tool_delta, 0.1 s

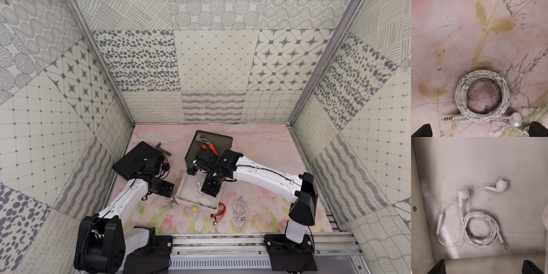R 15 702 300, -21 97 10, 34 -3 94, 66. L -216 814 331, 9 96 25, 96 -2 -28, 84. Camera 878, 0 77 64, 100 0 0

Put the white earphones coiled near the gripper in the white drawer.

R500500497500500500501 L500500500500500500501
